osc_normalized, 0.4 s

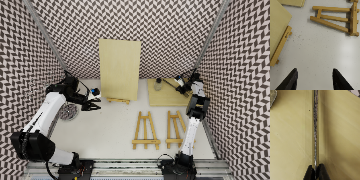R 576 -414 45, 48 42 -77, 65 -76 0, 9. L 291 168 254, 13 -74 -66, -99 -17 0, 45. Camera -110 -59 881, 63 1 -78, 0 -100 -1

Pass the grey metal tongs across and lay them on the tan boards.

[-0.001, 0.002, 0.003, 0.000, 0.000, 0.000, 0.48, 0.000, 0.000, 0.000, 0.000, 0.000, 0.000, 0.03]
